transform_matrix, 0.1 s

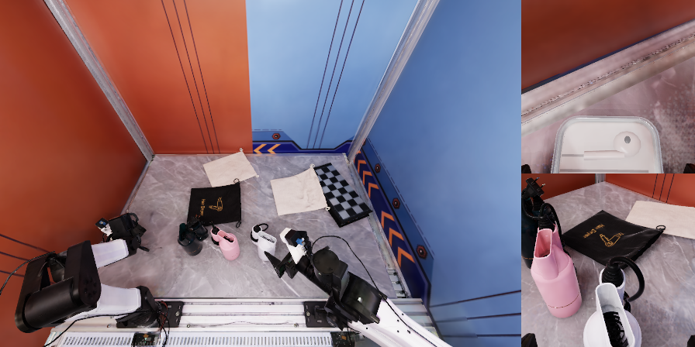R 167 -115 191, 66 69 -30, 72 -69 0, 93. L 252 506 24, 34 67 -66, 89 -46 0, 87. Camera -55 -63 793, 65 0 -76, 0 -100 -1
right matrix: 0.208 0.722 0.659 0.167 0.219 -0.691 0.688 -0.115 0.953 0.001 -0.302 0.191; gripper: 0.093
left matrix: 0.304 0.889 0.343 0.252 0.587 -0.459 0.667 0.506 0.751 -0.002 -0.661 0.024; gripper: 0.087

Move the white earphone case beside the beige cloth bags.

right matrix: 0.290 0.722 0.627 0.164 0.310 -0.691 0.653 -0.120 0.905 0.005 -0.425 0.163
left matrix: 0.314 0.878 0.361 0.255 0.574 -0.479 0.664 0.509 0.756 -0.001 -0.655 0.018; gripper: 0.088
